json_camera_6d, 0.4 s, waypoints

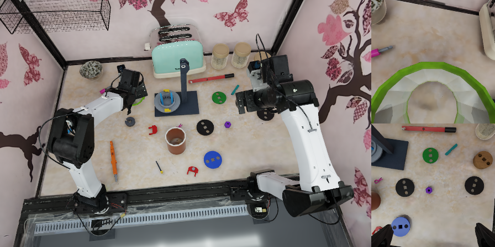R 224 -79 742, -10 -4 99, 97 -21 9, 96. L -251 -152 991, -19 -28 94, 95 -28 11, 89. Camera 915, -1 -45 -89
{"right": {"position": [0.224, -0.079, 0.742], "rotation": [-0.203, -0.977, -0.061, 0.974, -0.208, 0.091], "gripper": 0.096}, "left": {"position": [-0.251, -0.152, 0.991], "rotation": [-0.237, -0.918, -0.318, 0.952, -0.284, 0.111], "gripper": 0.089}}

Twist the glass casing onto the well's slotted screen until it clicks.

{"right": {"position": [0.224, -0.079, 0.742], "rotation": [-0.203, -0.977, -0.059, 0.974, -0.207, 0.089], "gripper": 0.096}, "left": {"position": [-0.218, -0.133, 0.943], "rotation": [-0.049, -0.951, -0.305, 0.999, -0.054, 0.008], "gripper": 0.049}}
